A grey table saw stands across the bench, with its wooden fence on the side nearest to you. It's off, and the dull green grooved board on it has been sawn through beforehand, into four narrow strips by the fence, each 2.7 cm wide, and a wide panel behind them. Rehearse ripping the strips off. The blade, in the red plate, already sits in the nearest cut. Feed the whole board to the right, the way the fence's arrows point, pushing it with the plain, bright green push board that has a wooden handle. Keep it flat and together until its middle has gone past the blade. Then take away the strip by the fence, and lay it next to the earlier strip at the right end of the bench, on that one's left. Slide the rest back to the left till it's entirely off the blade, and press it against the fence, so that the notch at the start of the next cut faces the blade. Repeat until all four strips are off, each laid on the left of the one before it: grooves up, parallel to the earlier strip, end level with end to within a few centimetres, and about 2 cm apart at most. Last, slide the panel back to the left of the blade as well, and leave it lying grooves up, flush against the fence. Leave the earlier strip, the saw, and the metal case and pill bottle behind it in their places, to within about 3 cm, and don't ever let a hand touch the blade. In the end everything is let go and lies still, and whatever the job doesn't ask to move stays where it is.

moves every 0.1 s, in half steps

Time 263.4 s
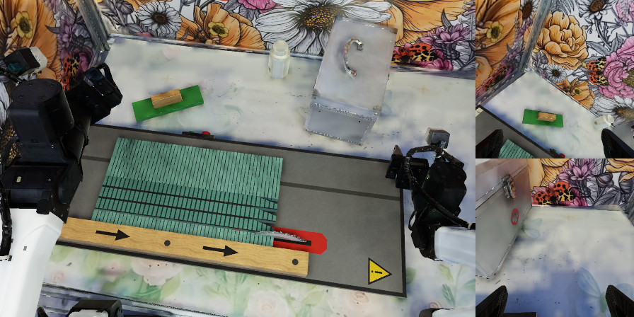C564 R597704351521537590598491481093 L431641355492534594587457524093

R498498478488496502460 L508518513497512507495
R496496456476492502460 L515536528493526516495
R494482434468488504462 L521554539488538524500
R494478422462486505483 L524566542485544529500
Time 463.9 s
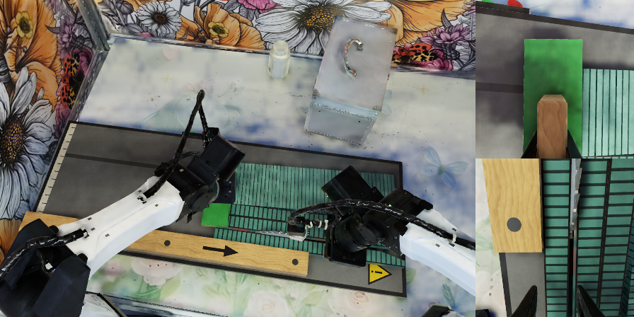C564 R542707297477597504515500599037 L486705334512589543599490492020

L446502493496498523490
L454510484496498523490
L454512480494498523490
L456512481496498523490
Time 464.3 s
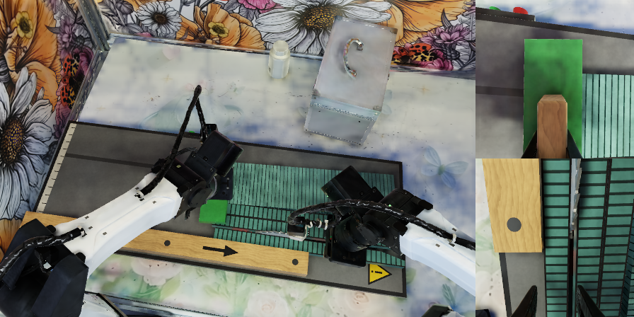C564 R542707297477597504515500599037 L485705335511589543599492492020

L456512481496498521490
L461510485498498521490
L467510486497498517490
L476510488496498513490
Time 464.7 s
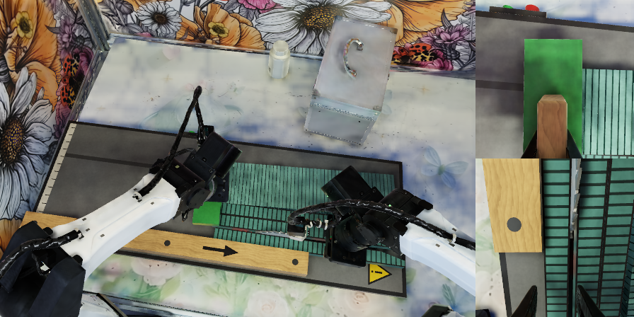C564 R542707297477597504515500599037 L481705334505590543600498492020

L484512491497498507490
L491510494
L495508495
L500506498
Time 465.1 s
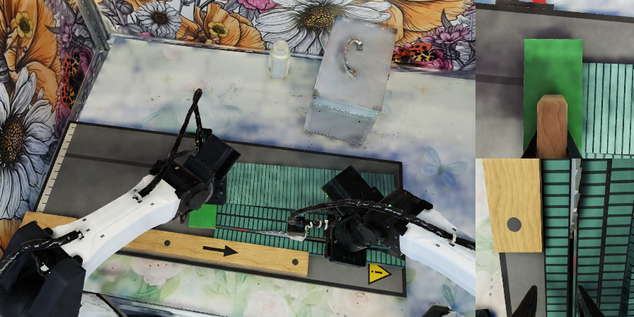C564 R542707297477597504515500599037 L479706332502591542600501493020

L500502500
hold
hold
L503498504
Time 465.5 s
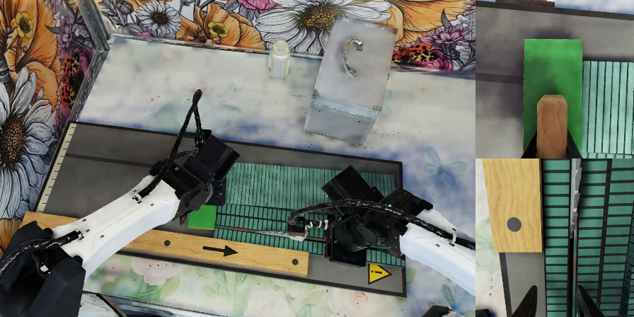C564 R542707297477597504515500599037 L479706332502591542600501493020

L503498504
L500510500502502498490
L497522496
L494526491502504500490
L492526489
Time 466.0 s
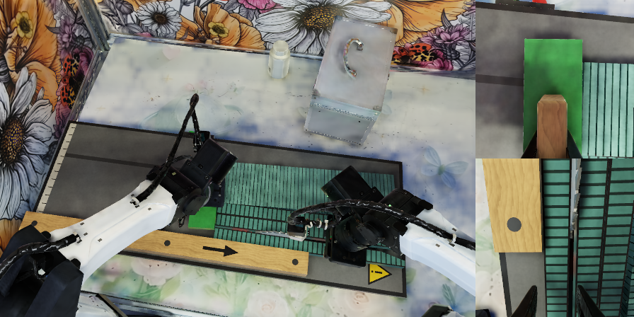C564 R542707297477597504515500599037 L479707332505589545600499493020

L494526489
L494526489495504505490
L494528489493504507490
L492528489493502507490
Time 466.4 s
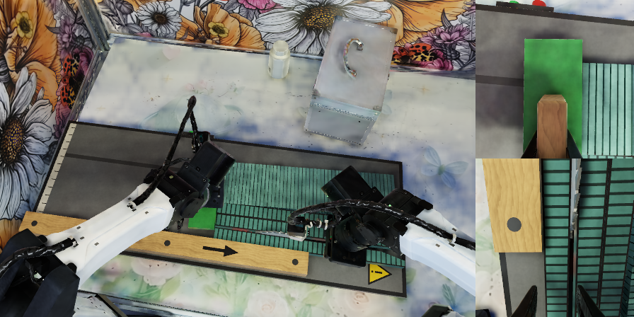C564 R542707297477597504515500599037 L479707332506588546600498492020

L492528489493502507490
L492528489493502507490
L508526488494498501490
L522522488493494497490
L535516490492488491490
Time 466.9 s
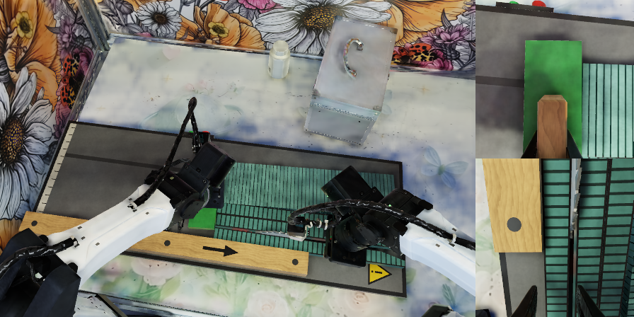C564 R542707297477597504515500599037 L479707332505588547600498493020

L546514494493484485490
L558510496490484479490
L564508495489484475490
L560506495490490477490
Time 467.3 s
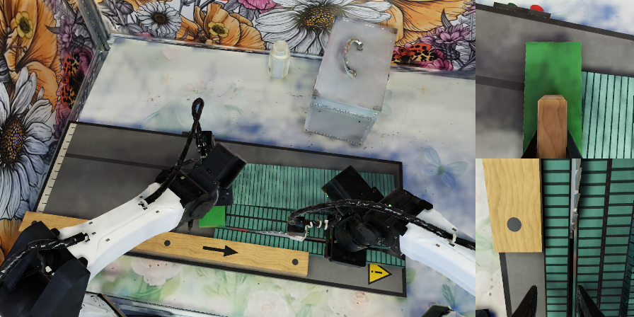C564 R542707297477597504515500599037 L483707334505587549600494501020

L554504492490496479490
L552504493489500482490
L555502492491504481490
L559500491490512479490
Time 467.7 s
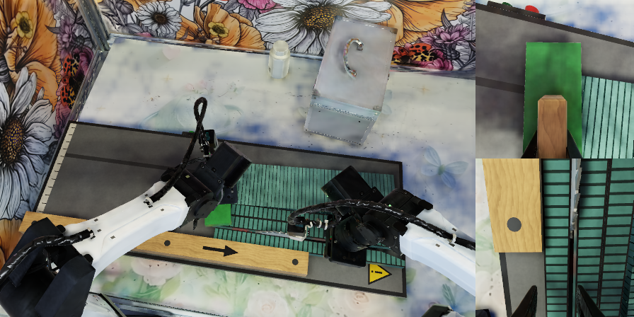C564 R542707297477597504515500599037 L485707334506587549600491503020

L559500491492520479490
L559498491494526479490
L561496489494530479490
L559494487496532480490
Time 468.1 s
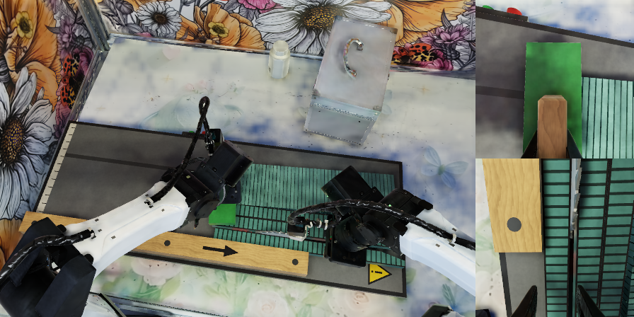C564 R542707297477597504515500599037 L489706335513586549599488495020

L554494486497532482490
L554492484497532482490
L556490484496532480490
L554488484496526480490
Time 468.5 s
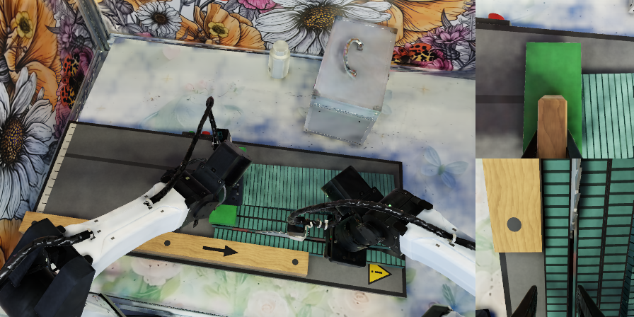C564 R542707297477597504515500599037 L491706334518585549598488484020

L554488484496522478490
L552488485496516478490
L552488485496514478490
L548488485494510479490
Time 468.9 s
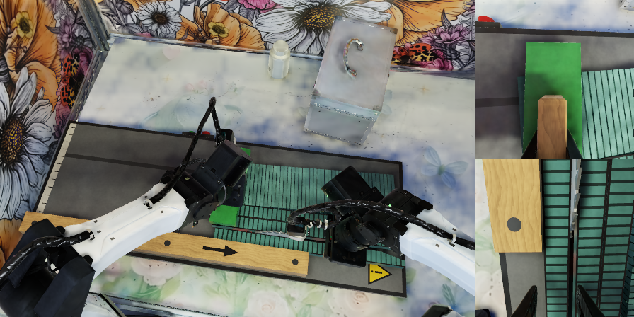C564 R542707297477597504515500599037 L493706334521585548597488480020

L548488485494510479490
L523500484492502491490
L496512480491496504490
L471520477488490514490
L452528472486486523490
L450528472486488523490
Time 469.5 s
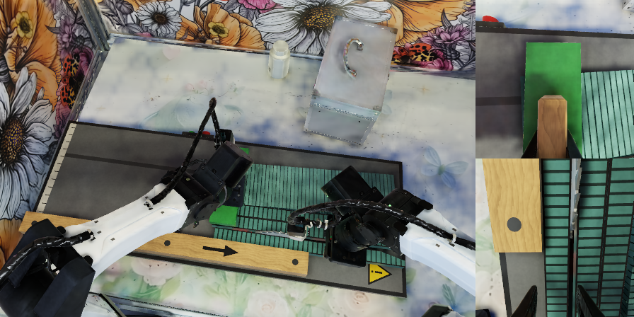C564 R542707297477597504515500599037 L492706334518585549598489482020

L441524476486490523490
L435520479484492523490
L438514481485494519490
L436512483485492517490
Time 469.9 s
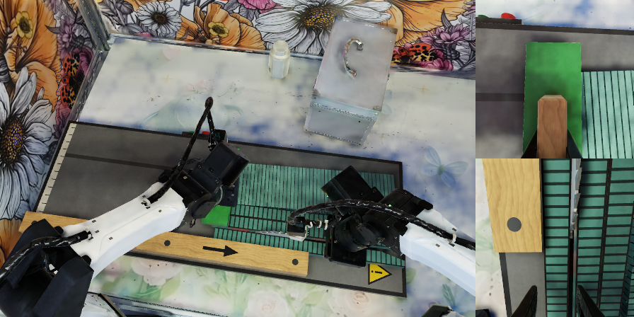C564 R542707297477597504515500599037 L487707335512586549599495485020

L446510481486494515490
L457496485486496513490
L462484491488498510490
L468484492487498508490
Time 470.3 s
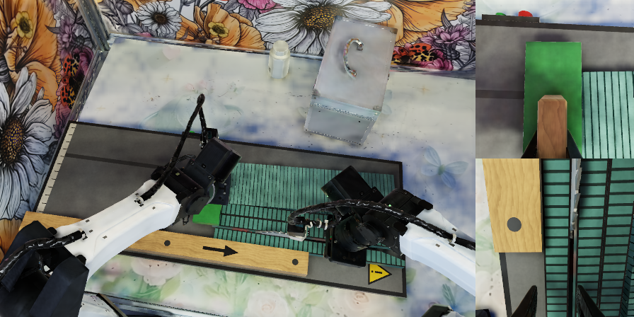C564 R542707297477597504515500599037 L482707335507588547599499487020

L478486490489498506490
L490486488492500503490
L494486489492500501490
L494486489492500501490
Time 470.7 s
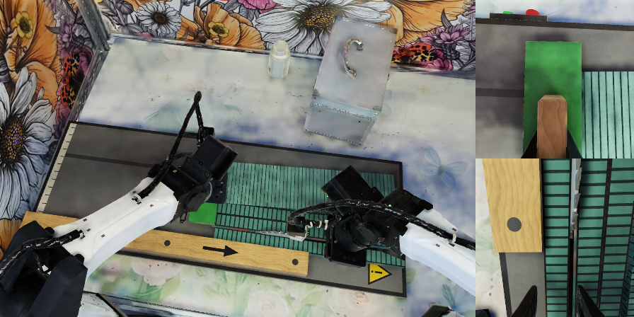C564 R542707297477597504515500599037 L480707335506588546599500488020

L494486489494500501490
L496488491
L499490492
L501492496
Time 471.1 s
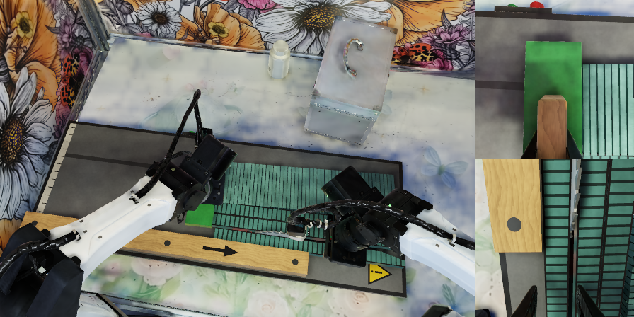C564 R542707297477597504515500599037 L479706333504590543599502488020

L504494499
L507496503
L507496505
L507496505
L507496505
L507496505
L507496505
L507496505
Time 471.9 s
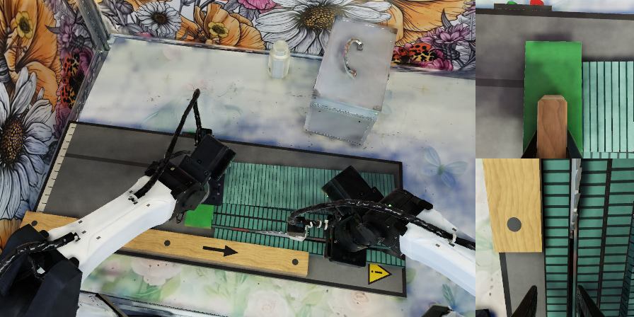C564 R542707297477597504515500599037 L478706333504590543599501488020

L505496505
L505496505
L505496505
L491500504506500499490
L478504502510500498490
L476506502510498500490
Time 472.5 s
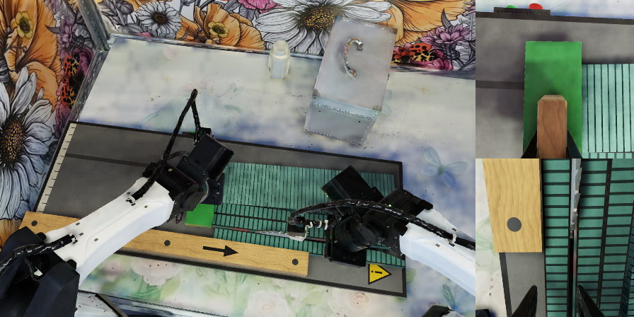C564 R542707297477597504515500599037 L478705333506589544599499488020

L469514495508498501490
L475518494507498503490
L475520494507498503490
L477518496507498503490
